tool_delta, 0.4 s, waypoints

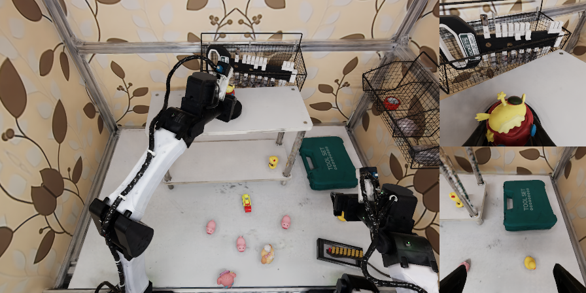R 371 661 361, 0 57 82, 100 0 0, 93. L 13 478 585, 43 38 82, 88 2 -47, 40. Camera 882, -1 77 64, 100 2 0

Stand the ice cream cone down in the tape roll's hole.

R500500500500500500500 L479501504500495500495
